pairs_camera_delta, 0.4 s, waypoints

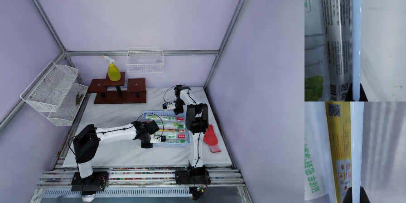R 186 90 979, -5 65 76, 4 -76 65, 5. L -15 276 833, 22 56 80, -3 82 -57, 4. Camera 884, -1 -63 -78

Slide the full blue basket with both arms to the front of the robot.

R: position x=-137 y=+22 z=-15 rotation rx=+1.0 ry=-1.5 rz=-0.9 grip=-5 | L: position x=-132 y=+27 z=-20 rotation rx=-0.7 ry=-2.5 rz=+0.5 grip=-4
